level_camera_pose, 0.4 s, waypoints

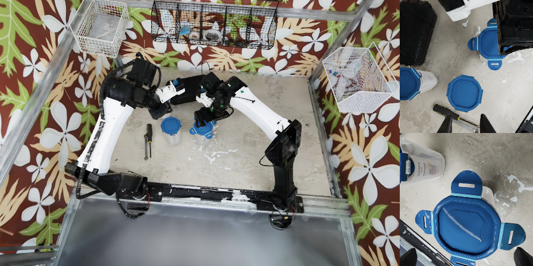R 42 761 455, -30 95 1, 82 25 51, 93. L -106 633 439, 41 85 34, 49 11 -87, 26. Camera 944, 1 88 47, 100 -2 0
R510690364470595501582525551093 L473658360541585534549511413026

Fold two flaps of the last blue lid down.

R510691364470595499584527548094
